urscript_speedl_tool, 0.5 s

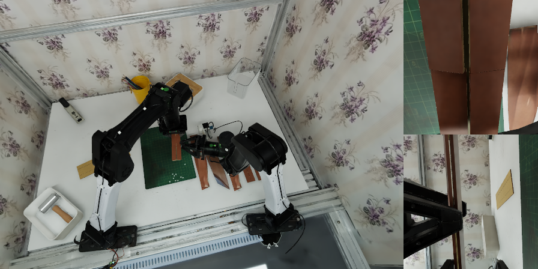R -83 769 401, -98 4 17, 3 100 -4, 29. L -115 750 438, 1 100 0, 100 -1 9, 35. Camera 877, -1 86 51, 100 1 0

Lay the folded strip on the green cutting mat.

speedl(in_tool([0.098, 0.036, -0.008, -0.54, -0.20, -0.07]), a=5) # right
rq_move(206) # right
speedl(in_tool([-0.009, -0.007, 0.027, 0.00, 0.00, 0.00]), a=5) # left
rq_move(166) # left
